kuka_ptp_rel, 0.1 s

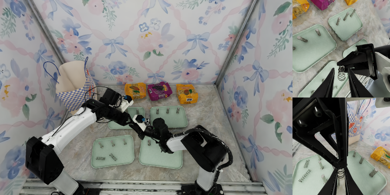R joints 39 102 38 57 -24 -6, 317 37 151, 45 88 -12, 89 -45 4, 17. L joints -30 96 85 -51 20 -1, 323 50 188, 20 -52 -83, -60 -73 31, 32. Camera -103 -56 878, 64 1 -76, -3 -100 -3

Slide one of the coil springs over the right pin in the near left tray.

R: PTP_REL {A1 -0.02, A2 0.01, A3 0.01, A4 0.00, A5 -0.06, A6 -0.29}
R: GRIP(0.0)
L: PTP_REL {A1 0.06, A2 0.18, A3 0.13, A4 0.08, A5 0.03, A6 0.06}
L: GRIP(32.8)
